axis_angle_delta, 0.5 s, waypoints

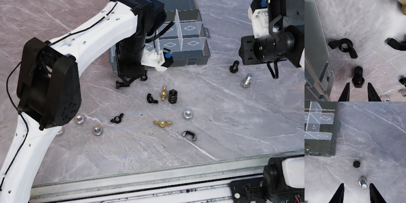R 327 -308 134, 58 -1 -82, 0 -100 0, 40. L 349 14 47, 0 16 -99, -100 -3 -1, 30. Camera -101 6 706, 48 -7 -87, -14 -99 0

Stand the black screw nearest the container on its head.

right position: 0.0 0.0 0.0; rotation: -0.60 -0.72 -0.35 0.1; gripper: 4.0
left position: 0.0 0.1 -2.9; rotation: 0.81 0.32 -0.49 1.0; gripper: 3.0
